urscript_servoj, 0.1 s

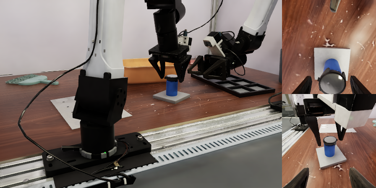R joints 10 101 29 13 -80 -57, 226 -97 69, -8 98 -16, 100 8 -2, 66. L joints -51 100 71 -45 3 12, 221 8 71, 11 -23 -97, -90 -44 0, 63. Camera -429 419 266, 86 -41 -32, -43 -90 0
servoj([0.1722, 1.7650, 0.5077, 0.2282, -1.3953, -0.9920]) # right
rq_move(74) # right
servoj([-0.8981, 1.7456, 1.2334, -0.7939, 0.0523, 0.2091]) # left
rq_move(82) # left

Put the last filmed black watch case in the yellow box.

rq_move(73) # right
servoj([-0.9002, 1.7479, 1.2446, -0.8184, 0.0486, 0.2123]) # left
rq_move(79) # left
